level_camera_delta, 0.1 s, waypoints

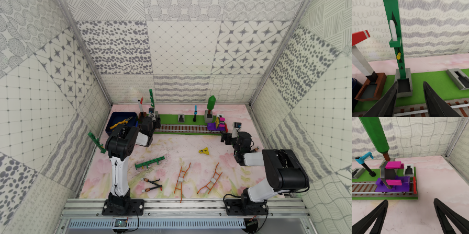R 341 781 529, -2 39 92, 100 5 0, 92. L -144 784 669, 12 22 97, 99 0 -12, 50. Camera 878, 0 76 64, 100 0 0

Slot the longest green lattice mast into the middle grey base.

R500500500 L482493516505490500501
